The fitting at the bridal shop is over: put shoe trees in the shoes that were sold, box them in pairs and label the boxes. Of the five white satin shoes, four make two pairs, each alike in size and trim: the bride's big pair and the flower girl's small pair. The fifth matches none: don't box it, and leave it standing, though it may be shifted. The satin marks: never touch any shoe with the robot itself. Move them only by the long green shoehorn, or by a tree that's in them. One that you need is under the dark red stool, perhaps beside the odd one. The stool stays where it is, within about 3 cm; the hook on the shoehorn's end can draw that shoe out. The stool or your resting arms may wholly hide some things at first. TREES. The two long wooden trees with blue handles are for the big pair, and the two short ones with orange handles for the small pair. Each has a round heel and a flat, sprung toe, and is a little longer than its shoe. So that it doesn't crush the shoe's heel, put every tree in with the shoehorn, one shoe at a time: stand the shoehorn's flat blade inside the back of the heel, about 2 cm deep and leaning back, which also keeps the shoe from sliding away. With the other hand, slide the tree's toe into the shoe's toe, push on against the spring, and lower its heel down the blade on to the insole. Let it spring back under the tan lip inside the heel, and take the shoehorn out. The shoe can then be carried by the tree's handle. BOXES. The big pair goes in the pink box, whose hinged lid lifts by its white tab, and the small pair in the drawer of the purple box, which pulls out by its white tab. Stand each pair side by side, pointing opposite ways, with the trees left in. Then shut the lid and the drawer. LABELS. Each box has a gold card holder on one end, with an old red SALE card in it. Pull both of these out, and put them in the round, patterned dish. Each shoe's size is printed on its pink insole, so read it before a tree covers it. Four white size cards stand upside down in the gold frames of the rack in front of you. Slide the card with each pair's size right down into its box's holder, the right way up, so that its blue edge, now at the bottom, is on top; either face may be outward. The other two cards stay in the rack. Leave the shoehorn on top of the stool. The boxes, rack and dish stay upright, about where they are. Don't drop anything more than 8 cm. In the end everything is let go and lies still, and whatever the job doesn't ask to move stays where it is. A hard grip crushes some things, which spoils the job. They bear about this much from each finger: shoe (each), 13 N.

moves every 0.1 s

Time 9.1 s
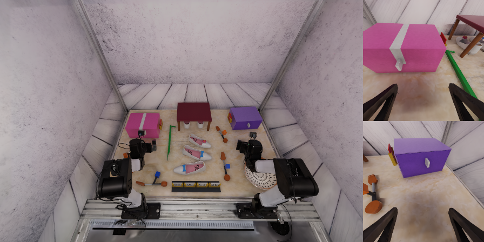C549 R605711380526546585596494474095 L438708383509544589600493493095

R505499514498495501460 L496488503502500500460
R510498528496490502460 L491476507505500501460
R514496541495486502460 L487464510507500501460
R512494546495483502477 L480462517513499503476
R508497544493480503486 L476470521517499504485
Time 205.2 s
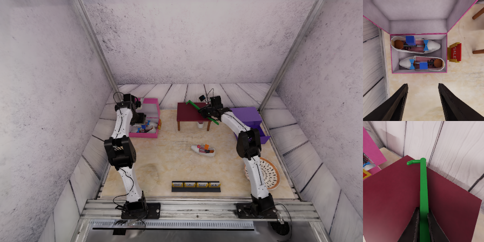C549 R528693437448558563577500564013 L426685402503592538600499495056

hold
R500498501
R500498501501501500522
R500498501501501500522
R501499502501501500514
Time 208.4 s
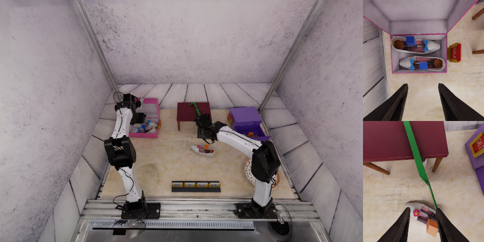C549 R532694385503583556600503491048 L426685402503592538600499495056

R507489458497521502500
R508489462498519501500
R506488460498520502500
R506488462499521503500
R505486467500519504500
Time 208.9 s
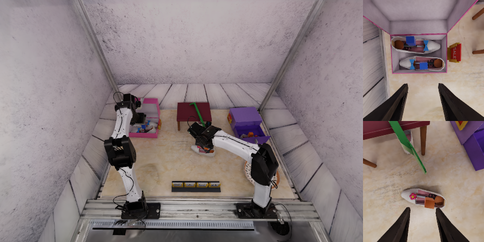C549 R533696369516587547595499470047 L426685402503592538600499495056

R503489473500515503500
R504492480501512502500
R503492486501508502500
R503495494502505502500
R504498500503503501500
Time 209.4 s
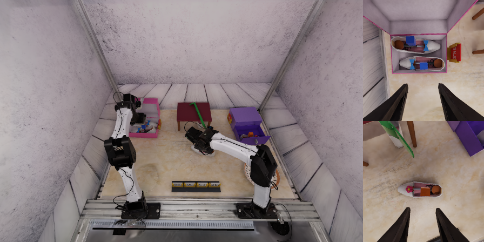C549 R533698363520588543591499460047 L426685402503592538600499495056

R504500503503502501500
R503499505503501502500
R501499507504501502500
R500497506504500502500
R502497507503501501500
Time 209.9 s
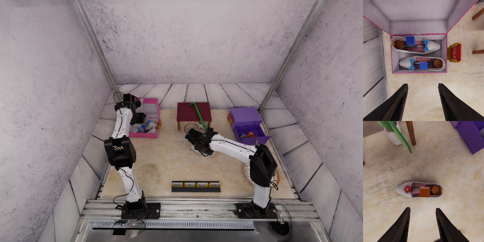C549 R533700363520588543591499459048 L426685402503592538600499495056

R503499507503501501500
R504498507
R503498505
R502496504
R502495504
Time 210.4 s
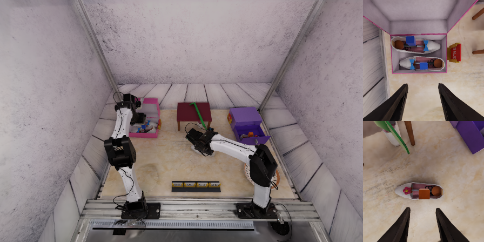C549 R534701364520588544591500458048 L426685402503592539600499495056

R502495504
R502495503
R502496503
R502496502
R502496502
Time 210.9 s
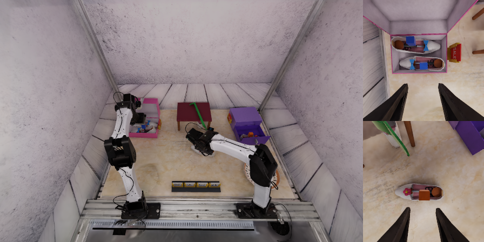C549 R534701364520587544591500458048 L426685402503592539600499495056

R501496501
R500496500
R500496500
R500496500
R499497500
R500497500
R500497500
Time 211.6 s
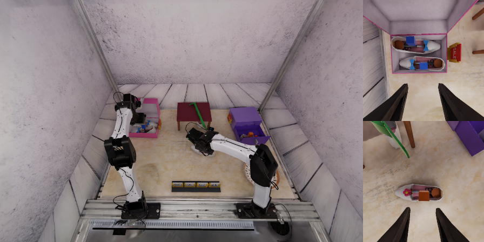C549 R534700365521587545591500458048 L426685402503592539600499495056

R500498500
hold
hold
hold
R500507505501500501500
R500513511502500501500
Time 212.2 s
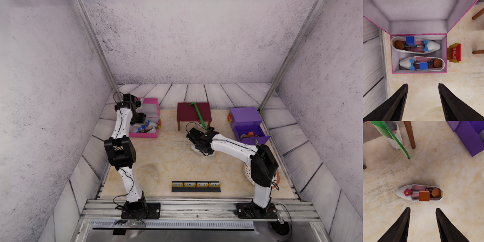C549 R534701365520587546591501458048 L426685402503592539600499495056

R501518513
R500518514
R498517511502499501500
R499518508
R500519506499500499500
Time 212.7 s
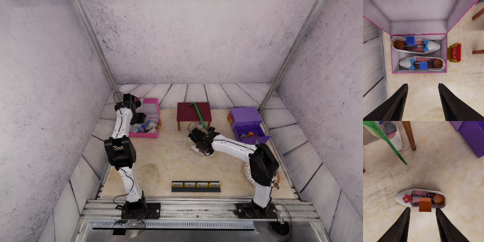C549 R535704369518586548591504458048 L426685402503592539600499495056

R501518506
R500517506
R500519504498500498500
R501521502497500497500
R502522501496500497500
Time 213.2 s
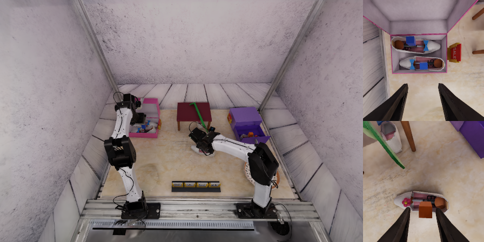C549 R536706370518586548591504458048 L426685402503592539600499495056

R502519501497500497500
R502517500497500497500
R500515500497500498500
R500515500497500498500
R500514500497500498500
R499514500497500498500
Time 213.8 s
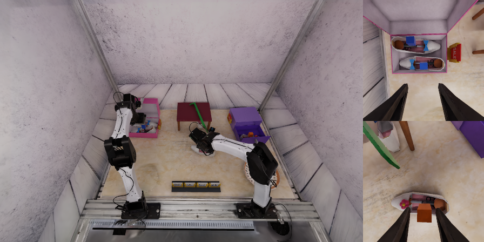C549 R537708371520586547590503458048 L426685402503592539600499495056

R499512499498500498500
R499507500
hold
hold
hold
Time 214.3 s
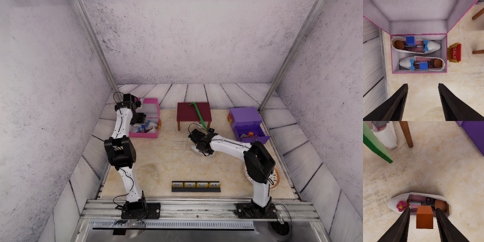C549 R537711371521586546591501457048 L426685402503592539600499495056

hold
R500500499499500500460
R500500499499500500460
R500500499500500500471
R500500499500500500477
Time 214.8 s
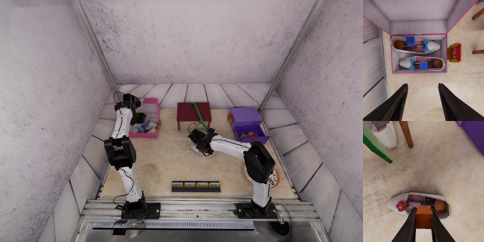C549 R537711371521586546590501457024 L426685402503592539600499495056

R500500499500500500477
R500500499500500500477
R508480494497499499490
R515460489494498497490
R530447485492493499490
R542438484492490501490
R547440490495491504490
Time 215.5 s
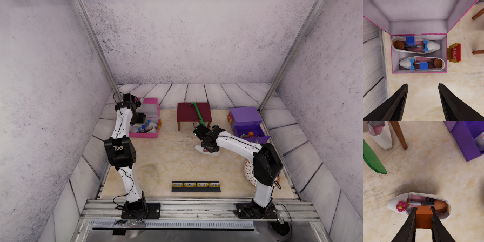C549 R545699368520589540592496461024 L426685402503592539600499495056

R546452495497493504490
R540468498497493503490
R527480499498494502490
R527480501498492502490
R529476503499491503490
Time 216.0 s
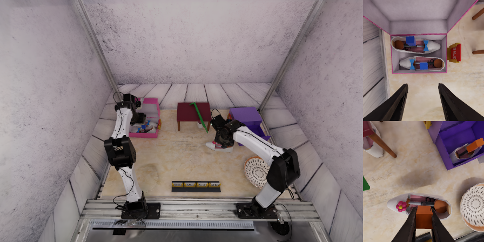C549 R561691368518592535594495465024 L426685402503592539600499495056

R535472505499490505490
R528473504501492504490
R525472507503490505490
R524471511504488505490
R529468515504487506490
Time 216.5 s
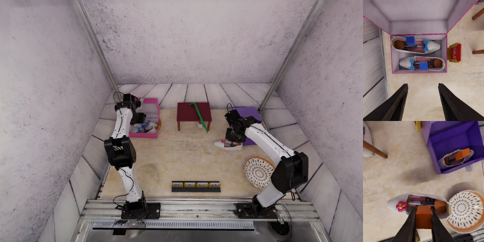C549 R574688370514594531596495471024 L426685402503592539600499495056

R525468515506490505490
R523469516507489505490
R523472517507488504490
R527471521507487505490
R523474520507490504490
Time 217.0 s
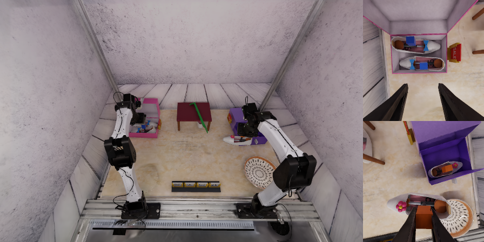C549 R590681376508594533598499478024 L426685402503592539600499495056

R522479523507488503490
R521484524507485503490
R525484529507484503490
R519482525508487503490
R519481528510486502490
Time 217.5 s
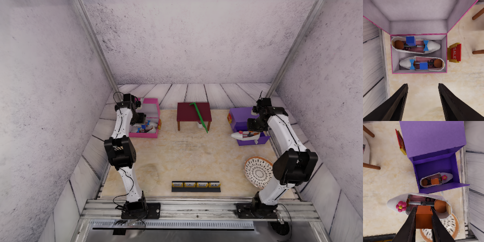C549 R602680382504594534599500486024 L426685402503592539600499495056

R518482530511485502490
R522482537512483502490
R518483532511487502490
R518485534511489501490
R517485536512490501490
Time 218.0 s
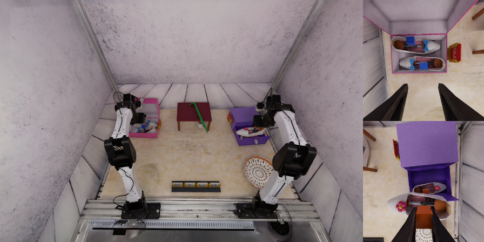C549 R612680392499592538600501499024 L426685402503592539600499495056

R521486541513490501490
R524490543512492500490
R526491543512494500490
R522491541512495500490
R511487531511495500490
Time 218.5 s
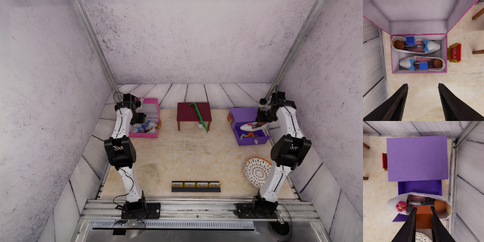C549 R623684404498591542600500504024 L426685402503592539600499495056

R502483521510496501490
R498487517511496501490
R498493518512496501490
R498502518512497500490
R498503516512497500490
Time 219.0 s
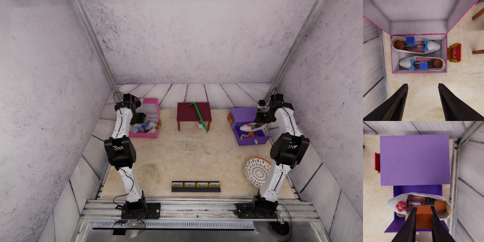C549 R623691406497591542600500505024 L426685402503592539600499495056

R499491516513497500490
R499481516513498500490
R498476516513498500490
R497480512512498500490
R496484509510498501490
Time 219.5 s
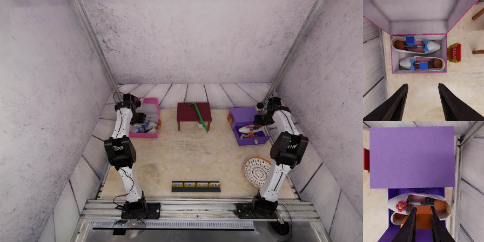C549 R624697408498590543600500505024 L426685402503592539600499495056

R496483507509498501490
R496477509510498501490
R496478509510498501490
R496480508509498501490
R496479507509498501490
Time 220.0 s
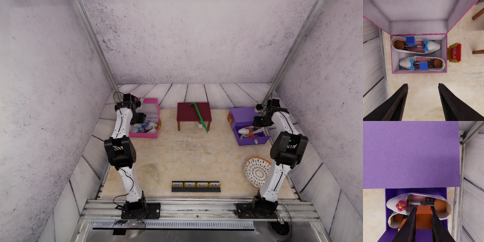C549 R624699408498590543600500505024 L426685402503592539600499495056

R495477506509498501490
R495476506509498501490
R495475506509498501490
R496473506509498501490
R496473506509498501490
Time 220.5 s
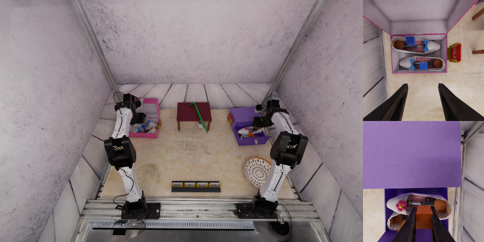C549 R624700407497590543600500506024 L426685402503592539600499495056

R496474506508498501490
R497481506507498501490
R499490506504499501490
R500498505
R501501503
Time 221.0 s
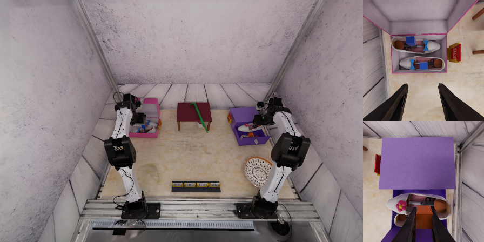C549 R622693409495587549600501507024 L426685402503592539600499495056

R502501503
R502501502
R502501502
R502501502
R502502502
R501503501
R501505500
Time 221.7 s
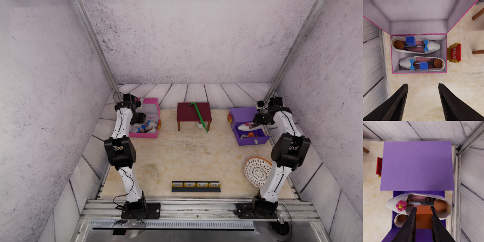C549 R622692409495586550600501507024 L426685402503592539600499495056

R501506499
R501506499
R501505499
R500505499
R499503500
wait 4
R500503500500501499490
R501504501501502498490
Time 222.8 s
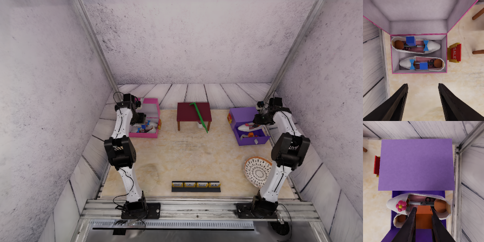C549 R623693410496587550600501507024 L426685402503592539600499495056

R502507501
R502511500
R502510499
R501509499
R501510499
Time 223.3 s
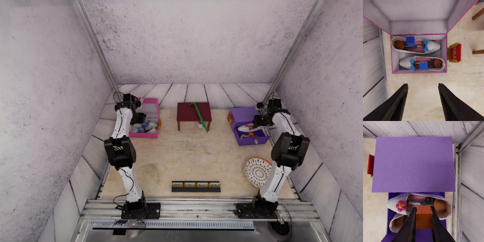C549 R623696410497586551600500507024 L426685402503592539600499495056

R500511499
R500512499
R500511499
R501511499
R501512498
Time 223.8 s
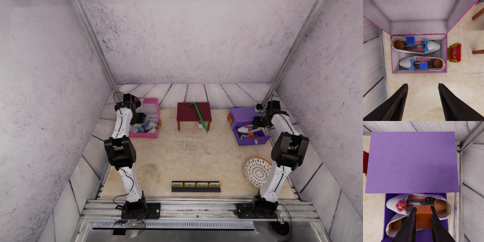C549 R623699410497586551600499507024 L426685402503592539600499495056

R501512498
R500514498
R500513499
R500513499
R501513499
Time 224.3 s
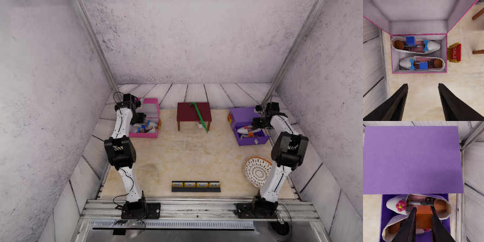C549 R623702410497586551600499507024 L426685402503592539600499495056

R501515498
R500516498
R500516498
R500516498
R500515498
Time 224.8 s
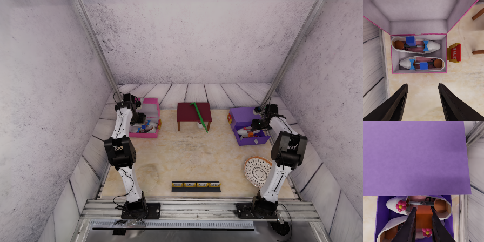C549 R623706410497586551600499507024 L426685402503592539600499495056

R500514498
R500511498
R500509498
R500507498
R500507497
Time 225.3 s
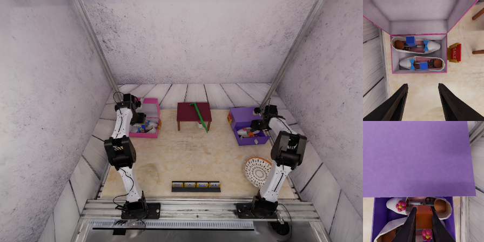C549 R623707410497586552600499507024 L426685402503592539600499495056

R500507497
R500507497
R500506497
R500504498
R500502499
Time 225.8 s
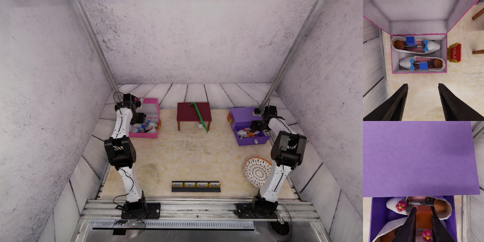C549 R624709410498586551600499505024 L426685402503592539600499495056

hold
hold
hold
hold
hold
R500501498
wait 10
R499501499499500500533
R500501499499500500533
R500500499499500500527
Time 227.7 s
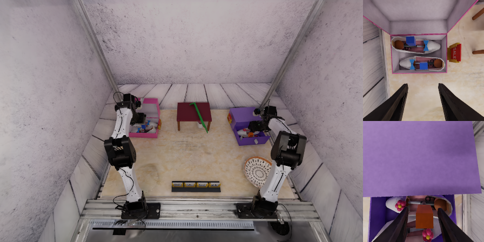C549 R624709409498586550600499505055 L426685402503592539600499495056

hold
R500498502
R500498502
R500493499
R500490496
R499483490500499501500
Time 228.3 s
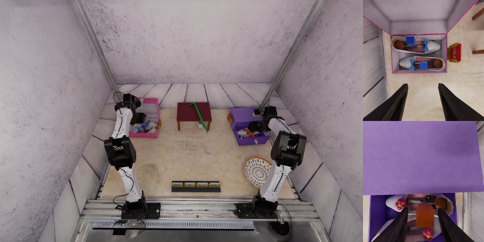C549 R623710409498587549600500505055 L426685402503592539600499495056

R499476485
R499456479
R500439474504498499500
R500436470509498500477
R499441468514498501477
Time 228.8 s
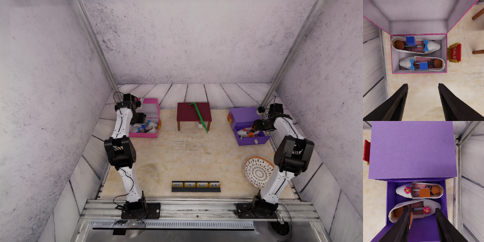C549 R624695400498586551600499505039 L426685402503592539600499495056

R496464464519498501486
R494484464522497501500
R493497468526496501500
R495496476531496500500
R497494482534496498500
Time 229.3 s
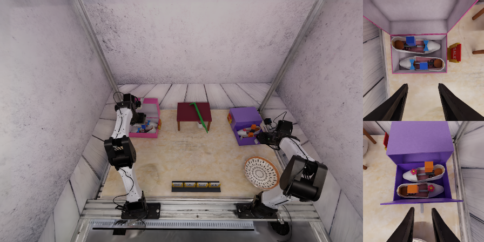C549 R621697381495577563600503504032 L426685402503592539600499495056

R498493485535496497500
R500486495530496496500
R501488500529496495500
R503488504528496494500
R502493501525497495500
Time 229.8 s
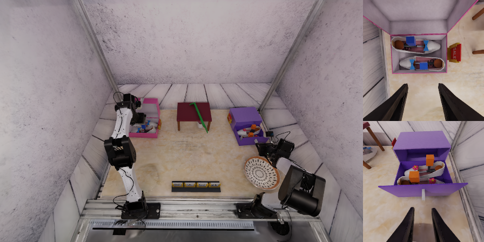C549 R621706372495557582600502505032 L426685402503592539600499495056

R501493506519497496500
R501490513514498497500
R501492514510498498500
R499496511507498499500
R499500508505499500500
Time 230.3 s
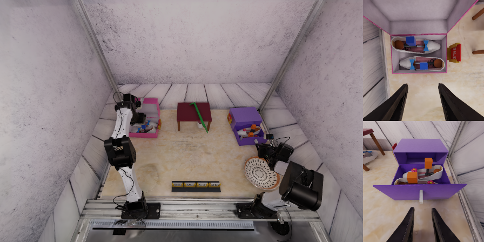C549 R622707374496549587600499505032 L426685402503592539600499495056

R497500506503499500500
R496501505503498500500
R495501505502498500500
R496503505
R496501504
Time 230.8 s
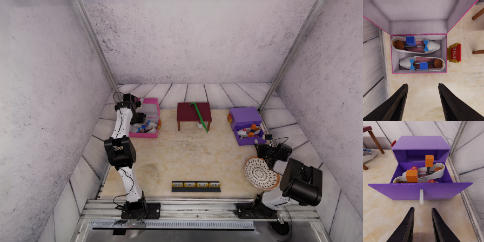C549 R621710375495550587600500506032 L426685402503592539600499495056

R497498504
R497496503503499500500
R497496503
R497498502
R498499501
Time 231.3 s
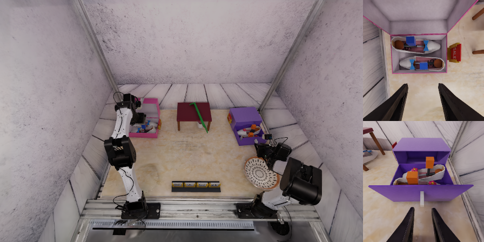C549 R621709375495548588600499506032 L426685402503592539600499495056

R498499500
hold
hold
hold
hold
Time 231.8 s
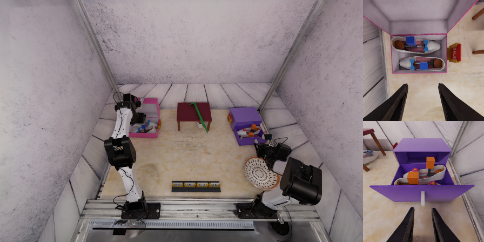C549 R621709376494547588600500506032 L426685402503592539600499495056

hold
hold
R500499508
R500499516
R501499523
R506496529
